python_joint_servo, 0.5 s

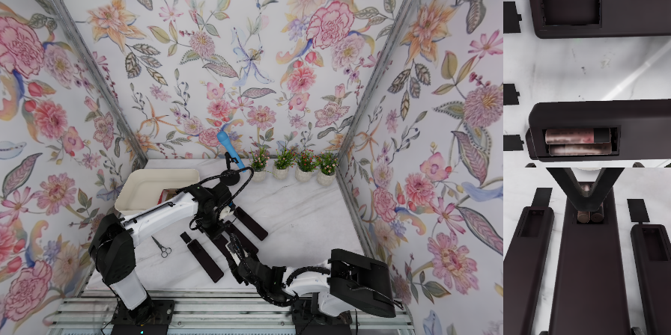R joints 72 81 20 28 24 14, 166 2 80, 62 61 -49, 71 -71 1, 47. L joints -42 102 82 -69 0 4, 245 85 120, 1 -1 -100, -72 -69 0, 57. Camera -112 -68 870, 68 0 -73, 0 -100 0
right.servo_j([1.263, 1.412, 0.353, 0.493, 0.420, 0.249])
right.gripper.move(0.047)
left.servo_j([-0.731, 1.774, 1.431, -1.206, 0.005, 0.075])
left.gripper.move(0.057)

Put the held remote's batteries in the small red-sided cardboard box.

right.gripper.move(0.001)
left.servo_j([-0.726, 1.803, 1.375, -1.137, 0.000, 0.063])
left.gripper.move(0.058)
